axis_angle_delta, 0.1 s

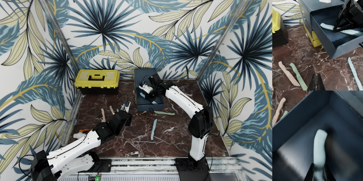R 399 -35 179, 30 36 -88, 77 -64 0, 16. L 265 98 215, 80 -31 -51, -36 -93 0, 4. Camera -105 59 902, 62 -2 -78, -1 -100 1

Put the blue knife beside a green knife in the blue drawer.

right position: 0.2 -0.2 -0.2; rotation: -0.38 -0.12 -0.92 1.0; gripper: 2.7
left position: 0.1 0.0 -0.3; rotation: 0.56 0.83 -0.05 0.4; gripper: 0.4
